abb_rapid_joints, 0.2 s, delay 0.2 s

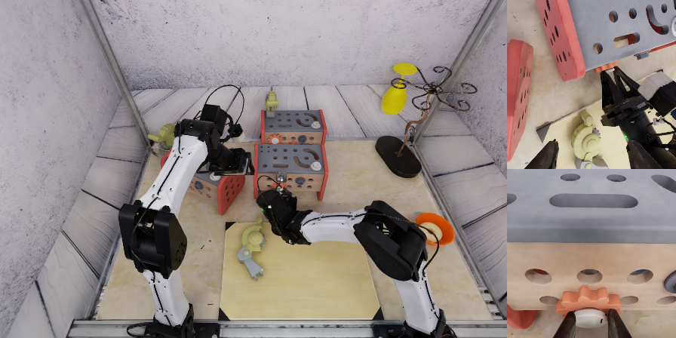R joints 53 123 74 13 47 30, 418 31 89, 92 -3 -39, -4 -100 -2, 26. L joints -12 106 107 -70 24 -3, 393 147 226, 23 -47 -85, -30 -87 40, 56. Camera -125 94 848, 65 2 -76, 1 -100 -2
T_ROB_R: MoveAbsJ [53.0,122.6,73.7,12.7,47.4,29.5], vmax, fine, tool0;
T_ROB_R: g_MoveTo 25.9;
T_ROB_L: MoveAbsJ [-12.1,106.5,106.7,-70.4,24.0,-2.5], vmax, fine, tool0;
T_ROB_L: g_MoveTo 55.9;

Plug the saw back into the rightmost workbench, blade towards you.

T_ROB_R: MoveAbsJ [56.4,115.0,61.8,17.7,45.1,27.2], vmax, fine, tool0;
T_ROB_R: g_MoveTo 10.3;
T_ROB_L: MoveAbsJ [-13.0,91.8,80.7,-77.7,17.2,-32.5], vmax, fine, tool0;
T_ROB_L: g_MoveTo 56.0;
